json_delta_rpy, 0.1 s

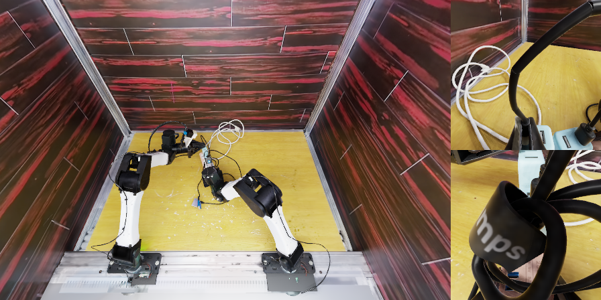R 421 27 30, 82 27 -50, 31 -95 1, 49. L 535 64 112, 31 -93 -18, -95 -32 3, 9. Camera -128 -64 891, 63 1 -78, 0 -100 -1

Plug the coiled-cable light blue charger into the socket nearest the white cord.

{"right": {"grip": 0.05}, "left": {"position": {"x": -0.1, "y": -0.1, "z": -1.4}, "grip": 0.00}}
